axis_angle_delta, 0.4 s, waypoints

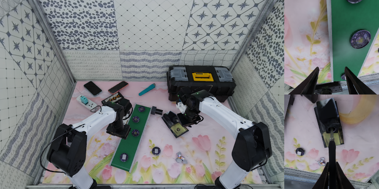R 304 -171 131, 6 2 -100, 30 -95 0, 14. L 263 175 85, -1 1 -100, -35 -94 0, 60. Camera -111 59 887, 64 0 -77, 0 -100 0

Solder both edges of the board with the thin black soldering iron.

right position: 1.0 0.4 -0.6; rotation: 0.20 -0.98 0.05 0.7; gripper: 0.0
left gripper: 5.9
